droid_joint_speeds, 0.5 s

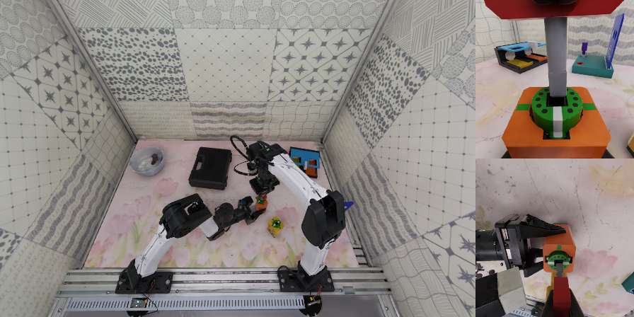R joints 28 103 96 -84 0 1, 290 -151 158, -2 -1 -100, 44 -90 0, 11. L joints -54 136 53 79 10 3, 289 -149 48, 43 -90 -6, -90 -43 -2, 52. Camera -106 -40 878, 63 -1 -78, -1 -100 1

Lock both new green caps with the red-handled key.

[0.00, 0.00, 0.00, 0.01, -0.01, -0.01, 1.00, 0.00, 0.00, 0.00, 0.00, 0.00, 0.00, 0.57]
